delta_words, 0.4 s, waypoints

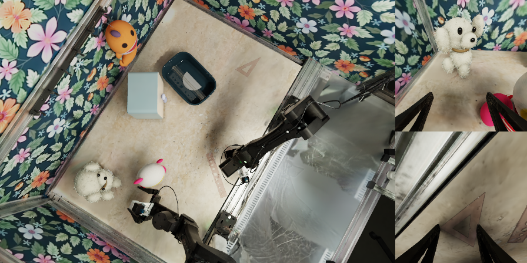R 171 1074 -3, 0 100 0, -97 0 -25, 63. L -258 987 -179, -88 29 38, 40 3 91, 92. Camera 1088, 0 99 10, 100 0 0

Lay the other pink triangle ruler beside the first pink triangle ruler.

R left 2 up 23 near 1 tipaway 0 close 5 L right 0 open 1
